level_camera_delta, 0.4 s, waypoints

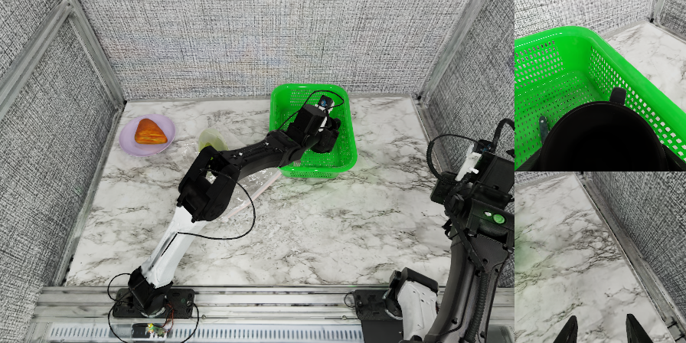R 433 627 384, 33 64 69, 90 0 -43, 36. L 184 741 666, 51 48 71, 81 0 -58, 82. Camera 863, -2 83 56, 100 3 0

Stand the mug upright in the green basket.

R500500500500500500501 L499541498496501504510
